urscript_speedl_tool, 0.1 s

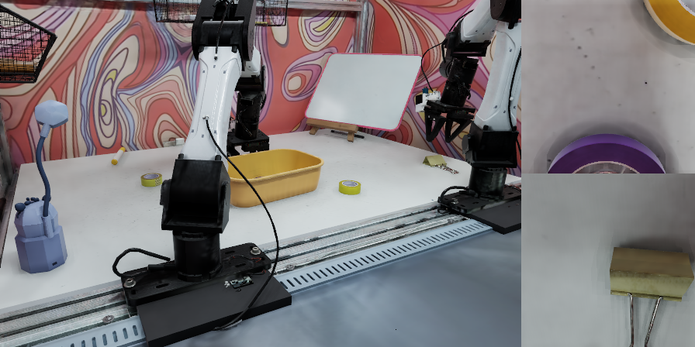R 463 237 985, -15 99 6, 94 12 33, 57. L -46 306 953, -11 98 18, 86 0 50, 53. Camera 320, 0 32 95, 100 0 0

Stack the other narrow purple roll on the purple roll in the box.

speedl(in_tool([0.000, 0.000, 0.000, 0.00, 0.00, 0.00]), a=5) # right
rq_move(99) # right
speedl(in_tool([0.067, 0.010, -0.243, -0.09, 0.01, 0.05]), a=5) # left
rq_move(136) # left
